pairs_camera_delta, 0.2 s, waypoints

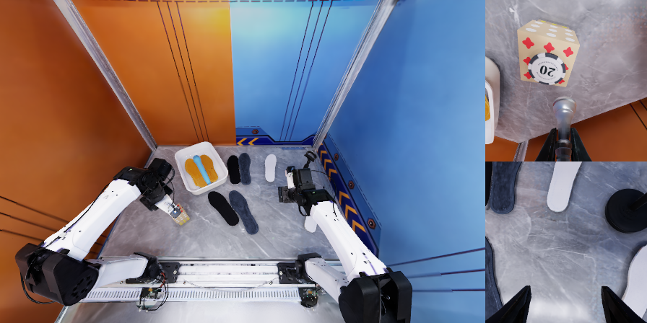R 209 144 713, -5 12 99, 100 -8 6, 68. L -349 176 662, -22 52 83, -58 61 -54, 16. Camera 788, -1 -65 -76

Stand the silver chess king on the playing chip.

R: position x=+0 y=+0 z=+0 grip=+1 | L: position x=+24 y=-4 z=-11 rotation rx=+0.5 ry=+4.0 rz=+3.8 grip=-5
